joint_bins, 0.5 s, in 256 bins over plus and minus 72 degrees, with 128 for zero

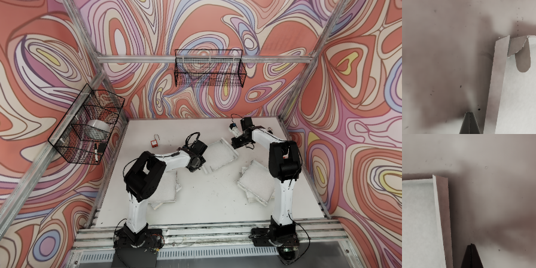R joints 9 126 95 -36 -16 -14, 494 -177 38, 32 34 -88, 47 -86 -16, 0. L joints -38 114 72 -23 -7 -69, 370 44 16, 39 -15 -91, 48 -81 34, 0. Camera -118 37 871, 64 -1 -77, -1 -100 1

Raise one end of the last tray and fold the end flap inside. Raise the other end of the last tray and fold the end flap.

130 125 125 129 129 130 0 127 133 135 126 128 127 0
